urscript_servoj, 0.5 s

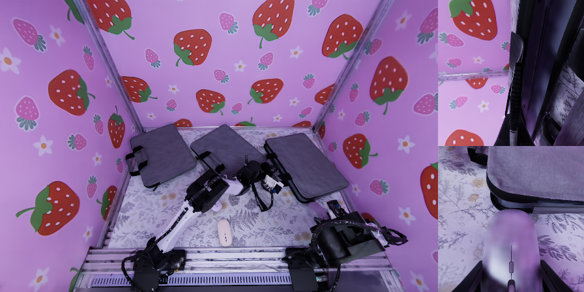R joints -77 65 21 -50 -48 -97, 146 -387 54, 71 21 -67, 30 -95 2, 58. L joints -51 143 89 45 13 93, 386 -228 80, 43 -89 -16, -7 15 -99, 6. Camera -123 63 879, 64 0 -77, -1 -100 -1
servoj([-1.3459, 1.1330, 0.3602, -0.8684, -0.8300, -1.6923]) # right
rq_move(98) # right
servoj([-0.8883, 2.4989, 1.5488, 0.7823, 0.2301, 1.6200]) # left
rq_move(239) # left

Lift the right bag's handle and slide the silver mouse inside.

servoj([-1.3433, 1.1415, 0.3399, -0.8778, -0.8610, -1.7063]) # right
rq_move(115) # right
servoj([-0.8876, 2.4788, 1.5485, 0.7669, 0.2336, 1.6036]) # left
rq_move(255) # left
